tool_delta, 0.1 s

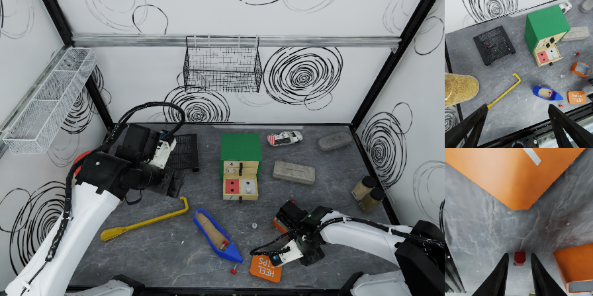R 266 844 268, 13 99 4, -36 1 93, 35. L -149 574 379, 19 84 51, 94 0 -35, 93. Camera 861, 1 76 64, 100 -1 0

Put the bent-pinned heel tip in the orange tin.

R501500503501500501499
